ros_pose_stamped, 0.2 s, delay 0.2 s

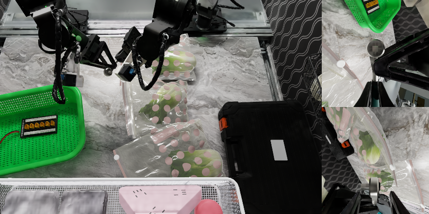R 330 -38 207, 15 62 -77, -40 -67 -62, 45. L 299 -3 203, -7 -79 -61, -30 -56 77, 13. Camera 677 113 716, -38 0 -92, 1 100 0
right_pose: {position: {x: 0.3295, y: -0.0377, z: 0.2070}, orientation: {x: -0.915, y: 0.221, z: -0.002, w: 0.338}}
right_gripper: {position: 0.0453}
left_pose: {position: {x: 0.2992, y: -0.0033, z: 0.2026}, orientation: {x: 0.884, y: -0.151, z: 0.034, w: 0.441}}
left_gripper: {position: 0.0131}

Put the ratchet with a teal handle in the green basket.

right_pose: {position: {x: 0.3326, y: -0.0288, z: 0.1982}, orientation: {x: -0.916, y: 0.216, z: 0.000, w: 0.339}}
right_gripper: {position: 0.0448}
left_pose: {position: {x: 0.2992, y: -0.0033, z: 0.2026}, orientation: {x: 0.884, y: -0.153, z: 0.035, w: 0.441}}
left_gripper: {position: 0.0000}
